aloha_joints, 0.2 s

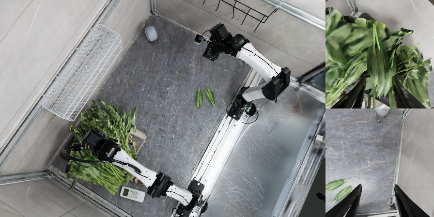R joints -18 78 72 -55 -1 -28, 318 -406 210, 46 -12 -88, 12 -97 20, 70. L joints -3 132 136 -66 -10 -38, 550 300 194, 46 15 -87, 57 -81 16, 56. Camera 235 199 1312, 11 -19 -98, -86 -50 0
[-0.057, 2.298, 2.372, -1.154, -0.177, -0.669, 0.59, -0.312, 1.364, 1.254, -0.958, -0.020, -0.482, 0.73]

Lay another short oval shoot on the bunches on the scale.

[-0.062, 2.302, 2.470, -1.261, -0.178, -0.668, 0.59, -0.312, 1.364, 1.254, -0.958, -0.020, -0.482, 0.73]
